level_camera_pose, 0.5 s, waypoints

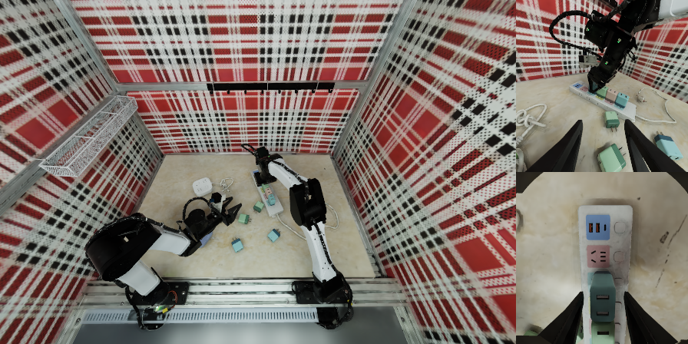R 27 735 538, -9 95 29, 94 -1 34, 57. L -107 659 369, 68 10 73, 73 -17 -66, 58. Camera 796, 0 77 64, 100 1 0
R507684385491595529594499534057 L473665342568510573573483434058

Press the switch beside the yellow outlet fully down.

R508670378479589541594506534057
